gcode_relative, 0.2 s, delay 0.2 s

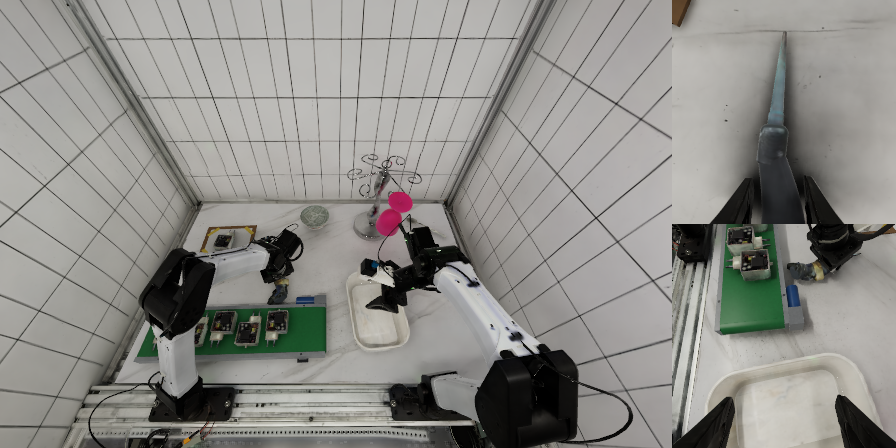R 234 -157 178, 5 71 -71, 100 -9 -2, 77. L 383 149 15, 33 20 -92, 45 -89 -3, 34. Camera -54 -65 800, 65 0 -76, 0 -100 0

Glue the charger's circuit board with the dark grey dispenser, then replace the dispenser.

T1 G91 G1 X0.0 Y0.0 Z0.0 A0.0 B0.0 C0.0 S77.6
T2 G91 G1 X0.1 Y0.9 Z-0.2 A0.0 B-0.2 C0.0 S53.7
